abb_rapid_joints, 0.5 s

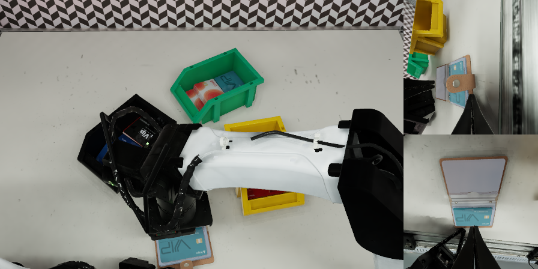R joints 68 112 86 -62 2 58, 141 37 61, 4 0 -100, 18 -98 1, 0. L joints -98 76 14 5 -41 13, 79 58 14, 59 -49 -64, -76 -6 -65, 0. Camera -122 -3 715, 58 0 -81, 0 -100 0
T_ROB_R: MoveAbsJ [67.8,112.0,85.6,-62.0,1.8,58.4], vmax, fine, tool0;
T_ROB_R: g_MoveTo 0.0;
T_ROB_L: MoveAbsJ [-98.3,76.0,13.8,5.3,-41.0,13.2], vmax, fine, tool0;
T_ROB_L: g_MoveTo 0.0;

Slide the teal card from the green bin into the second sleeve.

T_ROB_R: MoveAbsJ [67.9,105.5,76.7,-55.2,2.7,59.8], vmax, fine, tool0;
T_ROB_L: MoveAbsJ [-98.5,69.6,15.4,-4.6,-40.7,12.6], vmax, fine, tool0;
